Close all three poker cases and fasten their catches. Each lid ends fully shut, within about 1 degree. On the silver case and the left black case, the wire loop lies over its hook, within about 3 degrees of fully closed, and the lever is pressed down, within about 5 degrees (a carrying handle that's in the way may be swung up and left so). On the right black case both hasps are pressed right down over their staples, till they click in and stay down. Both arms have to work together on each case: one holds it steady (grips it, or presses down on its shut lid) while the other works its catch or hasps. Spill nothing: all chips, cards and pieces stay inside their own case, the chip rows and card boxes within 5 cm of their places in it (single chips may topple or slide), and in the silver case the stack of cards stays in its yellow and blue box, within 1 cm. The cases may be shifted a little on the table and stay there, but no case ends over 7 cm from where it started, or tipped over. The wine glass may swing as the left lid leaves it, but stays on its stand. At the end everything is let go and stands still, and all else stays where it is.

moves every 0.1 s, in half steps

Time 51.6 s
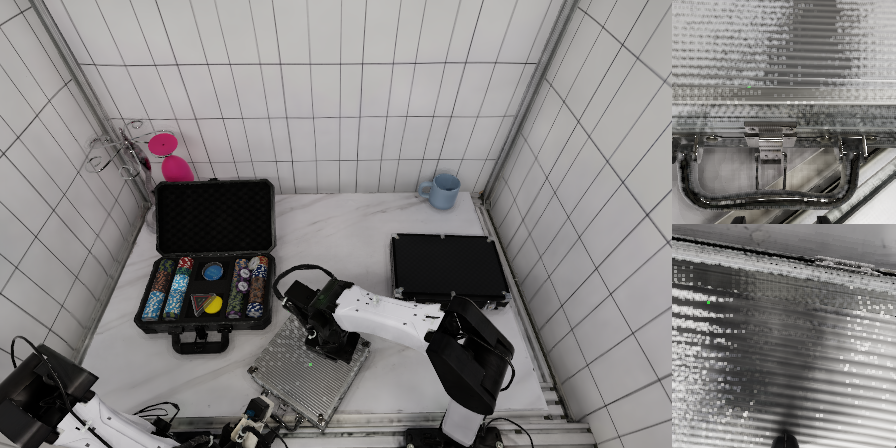C550 R502703324501600500592499460000 L470711291545561565583496445031

R525544483494498492500 L490502510510500507500
R527550482493498490500 L492502506506500505500
R528554481493498488500 L495500504
R528556481492498486500 L497500502
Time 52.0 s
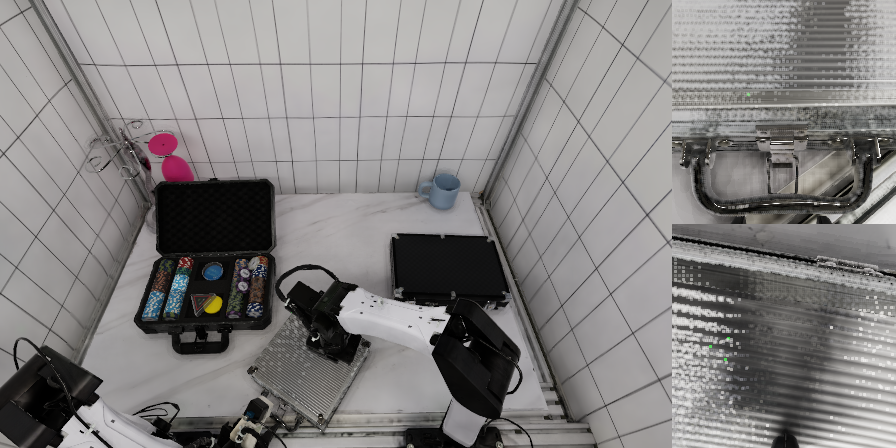C550 R502703324498600502592502460000 L469711293544559568583501445031

R528556481491498484500
R528556481491498484500
R528556481489498483500
R528556481489498483500
R528556481489498483500
R528556481489498483500
R528556481489498483500
R528556481489498483500
R528556481489498483500 L504504502496500501500
R528556481489498483500 L508508507494500502500
R528556481489498483500 L512512509491500504500
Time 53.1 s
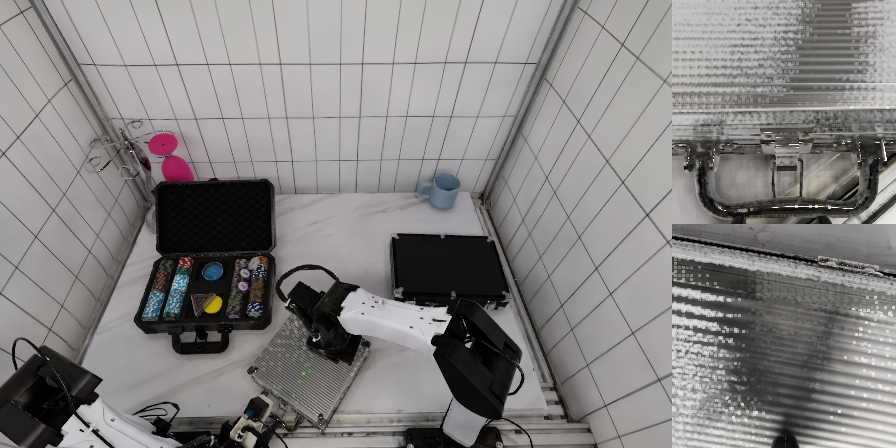C550 R502703324498600502592503460000 L469711294543559568584502446031

R528556481489498483500 L516516508489502506500
R528556481489498483500 L518518504488504504500
R528556481489498483500 L517518502490506503500
R528556481489498483500 L518518504490506503500
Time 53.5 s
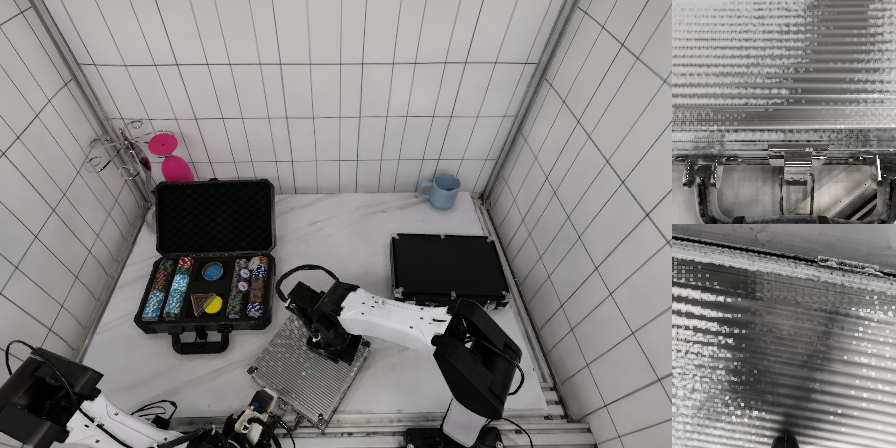C550 R502703324498600502592503460000 L469713296540562567584503446031

R528556481489498483500 L521518504491506502500
R528556481489498483500 L521518504493506500500
R528556481489498483500 L521518501493506500500
R528556481489498483500 L520518503496504501500
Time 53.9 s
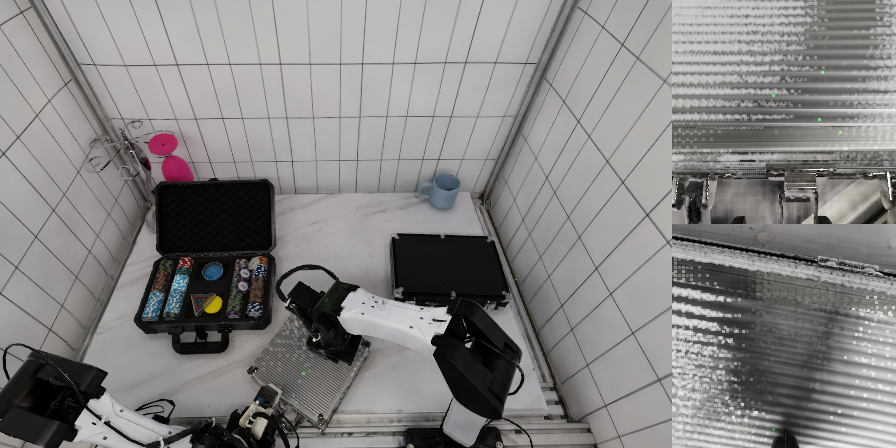C550 R502703324498600502592503460000 L471715299540564566584503446031

R528556481489498483500 L520514500494504499500
R528556481489498483500 L518514501494504499500
R530556480489498483500 L517514502494504499500
R528556481489498483500 L516512501494504499500
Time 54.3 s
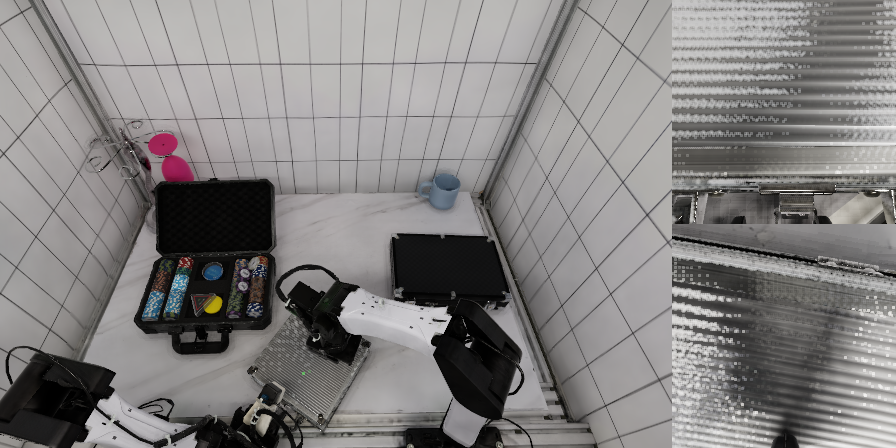C550 R502703324498600502592503460000 L472716300540564566584503446031

R528556481489498483500 L513510498494504499500
R528556481489498483500 L511508494494504499500
R528556481489498483500 L510506493
R528556481489498483500 L508506494
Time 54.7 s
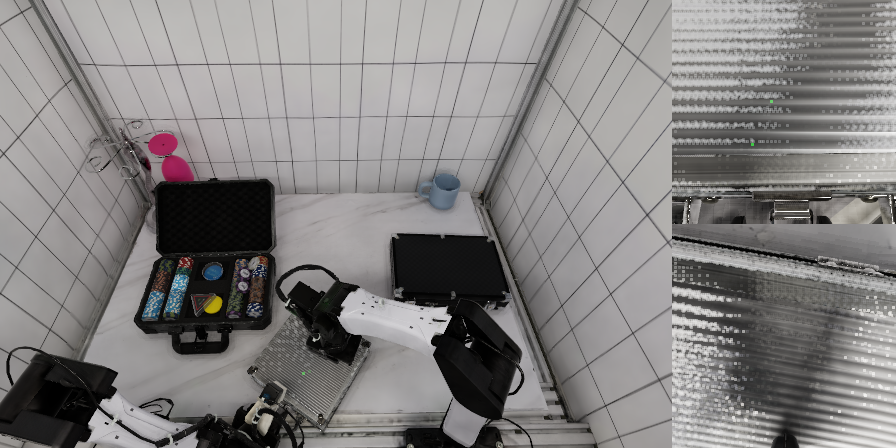C550 R502703324498600502592503460000 L473717300541564565584503445031

R528556481489498483500 L508506494
R528556481489498483500 L506506495
R528556481489498483500 L505504496
R528556481489498483500 L503504498
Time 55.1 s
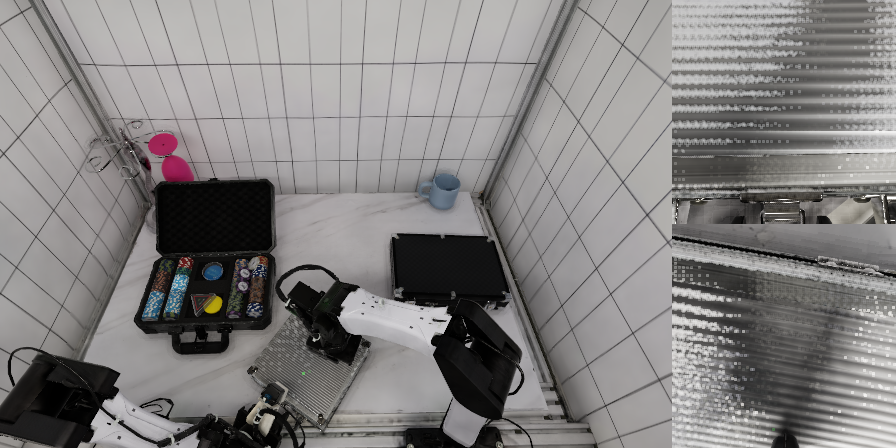C550 R502703324498600502592503460000 L473717300541565564583502445031

R528556481489498483500
R528556481489498483500
R528556481489498483500
R528556481489498483500
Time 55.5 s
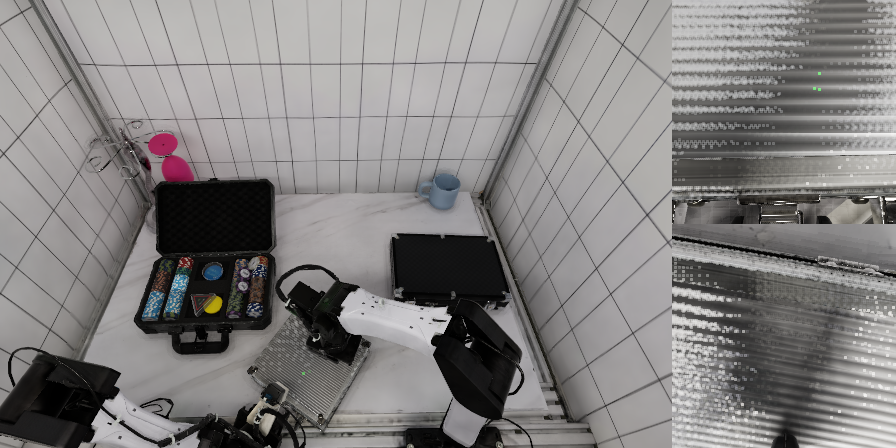C550 R502703324498600502592503460000 L474717300541565564583501445031

R528556481489498483500 L499502498498500501485
R528556481489498483500 L499502498500500500485
R528556481489498483500 L499502498498500501491
R528556481489498483500 L498502497
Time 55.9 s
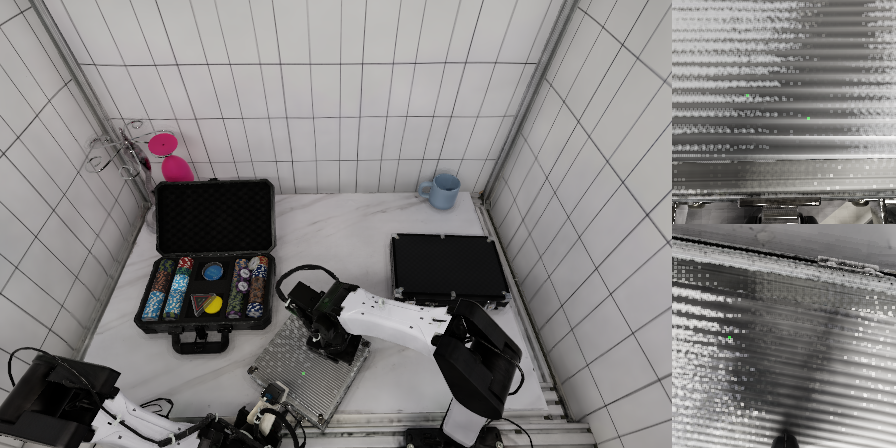C550 R502703324498600502592503460000 L474717300542564564583501445020

R528556481489498483500 L498502497
R528556481489498483500
R528556481489498483500
R528556481489498483500
R528556481489498483500
R528556481489498483500
R528556481489498483500
R528556481489498483500
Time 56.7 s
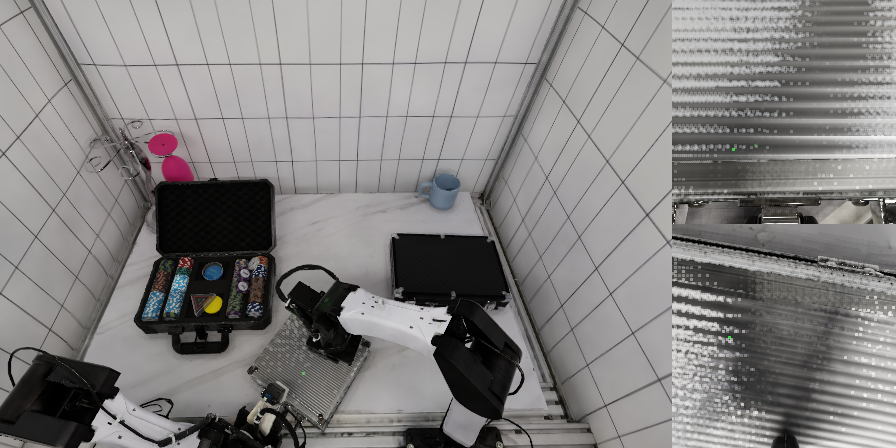C550 R502703324498600502592503460000 L474717300541565564584501445020

R528556481489498483500
R528556481489498483500
R528556481489498483500 L501498502491500504500
R528556481489498483500 L501498502483500511500
R528556481489498483500 L503498500476502515500
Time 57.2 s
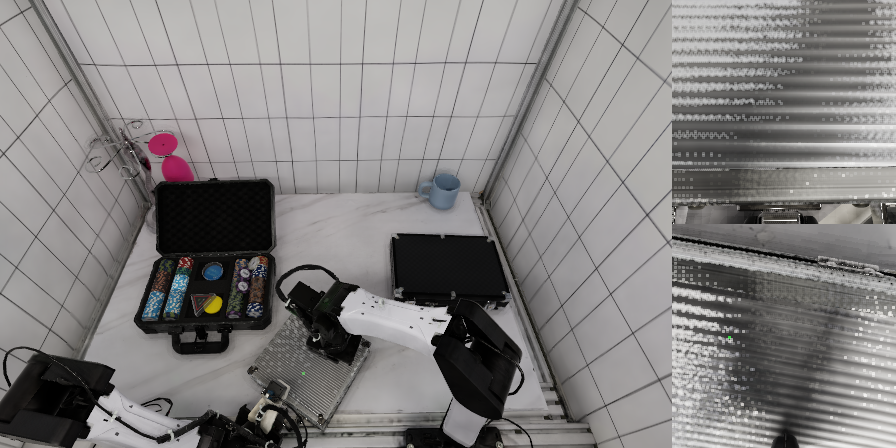C550 R502703324498600502592503460000 L474717300540568562584501445020

R528556481489498483500 L500500500473502518500
R528556481489498483500 L500500500473502518500
R528556481489498483500 L500500500473502518500
R528556481489498483500 L500500500473504518500
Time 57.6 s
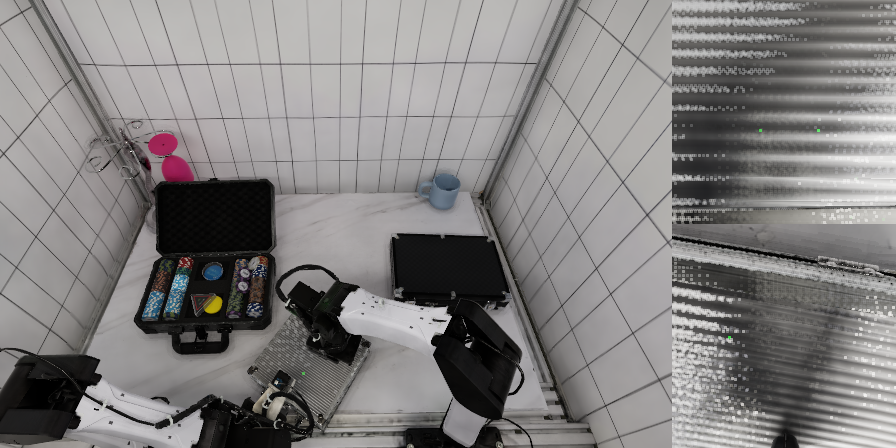C550 R502703324498600502592503460000 L474717300532579551584501445020

R528556481489498483500 L500498500473504518500
R528556481489498483500 L499498498473504518500
R528556481489498483500 L499498498473504518500
R528556481489498483500 L500498500475504519500
